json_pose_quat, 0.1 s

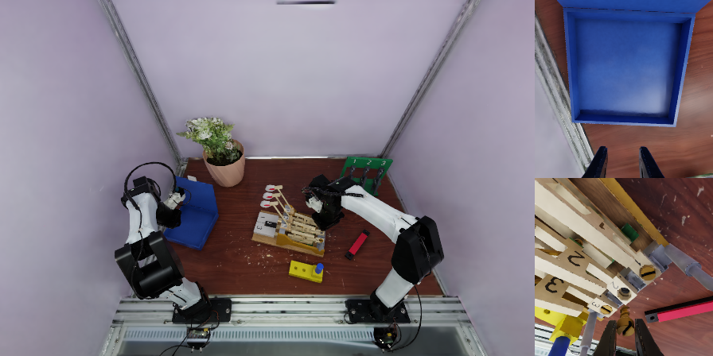R 267 -143 120, 1 -1 -100, 50 -86 1, 14. L 276 437 142, 19 -6 -98, -29 -96 0, 24. Camera -123 67 884, 64 1 -77, 0 -100 -1
{"right": {"position": [0.267, -0.143, 0.120], "rotation": [0.005, 0.966, 0.260, 0.005], "gripper": 0.014}, "left": {"position": [0.276, 0.437, 0.142], "rotation": [0.014, 0.984, -0.148, 0.098], "gripper": 0.024}}

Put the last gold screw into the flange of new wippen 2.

{"right": {"position": [0.270, -0.142, 0.113], "rotation": [0.010, 0.966, 0.257, -0.001], "gripper": 0.000}, "left": {"rotation": [0.015, 0.984, -0.149, 0.099]}}
